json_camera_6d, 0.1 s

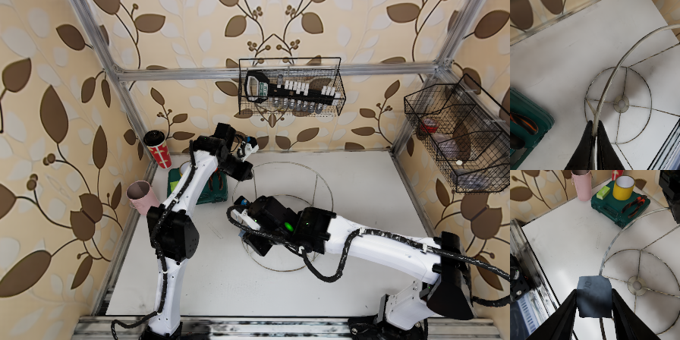R -13 177 718, -51 21 83, 60 -60 52, 44. L -21 20 894, 52 35 78, 72 32 -62, 4. Camera 879, -4 -66 -75
{"right": {"position": [-0.013, 0.177, 0.718], "rotation": [-0.613, -0.769, -0.180, 0.602, -0.603, 0.524], "gripper": 0.044}, "left": {"position": [-0.021, 0.020, 0.894], "rotation": [0.465, -0.881, 0.088, 0.716, 0.317, -0.622], "gripper": 0.004}}

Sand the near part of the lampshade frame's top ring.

{"right": {"position": [-0.028, 0.157, 0.739], "rotation": [-0.534, -0.839, -0.100, 0.730, -0.518, 0.446], "gripper": 0.000}, "left": {"position": [-0.019, 0.027, 0.885], "rotation": [0.474, -0.873, 0.114, 0.707, 0.300, -0.640], "gripper": 0.000}}
